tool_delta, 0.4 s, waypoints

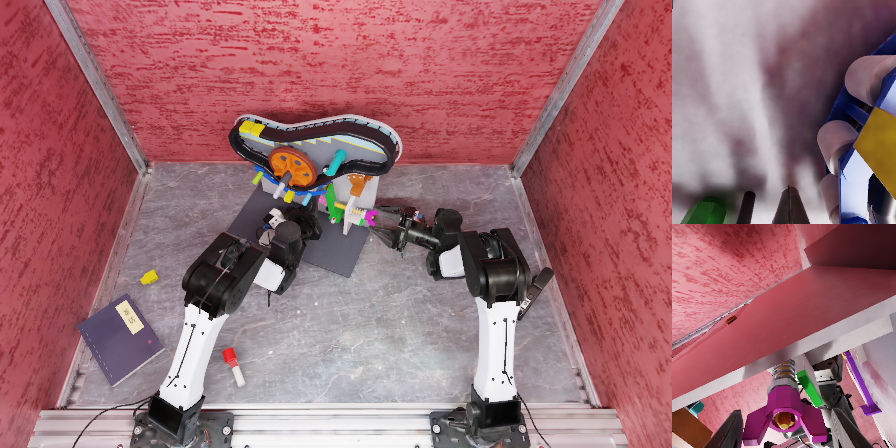R 128 856 608, -92 1 38, -16 89 -42, 55. L -36 859 665, 30 0 95, -33 -94 11, 0. Camera 962, 2 82 57, 100 -3 0

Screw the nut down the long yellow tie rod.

R500498500501500422499 L500500500
